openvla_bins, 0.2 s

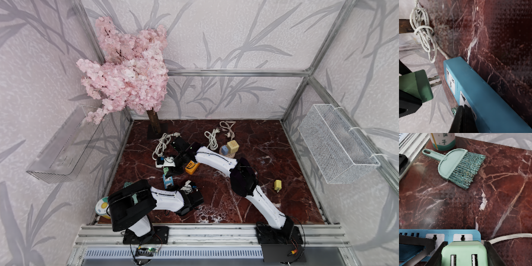R -175 210 869, -69 62 37, -31 -72 62, 41. L -155 287 866, -45 -25 86, 23 90 38, 0. Camera 890, 0 -64 -77

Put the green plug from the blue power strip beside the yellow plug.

127 127 127 129 127 129 0 128 128 128 128 128 127 0
